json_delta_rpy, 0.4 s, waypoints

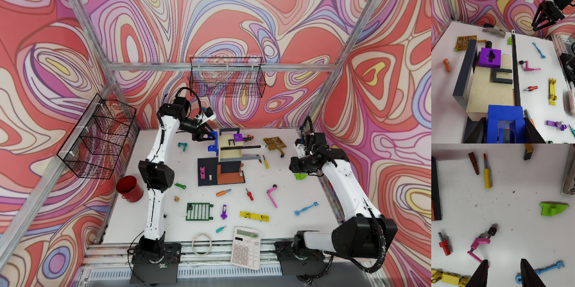R 302 -313 197, 39 5 -92, -1 -100 -6, 32. L 421 63 294, -3 -86 -51, -98 -7 18, 34. Camera -123 65 890, 64 -2 -77, -2 -100 1

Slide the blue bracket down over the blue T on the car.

{"right": {"position": {"x": -0.1, "y": 0.0, "z": 0.0}, "rotation": {"roll": 0.0, "pitch": 0.1, "yaw": 0.0}}, "left": {"position": {"x": -1.2, "y": -4.1, "z": 2.3}, "rotation": {"roll": -0.4, "pitch": -1.1, "yaw": 0.0}, "grip": 0.00}}
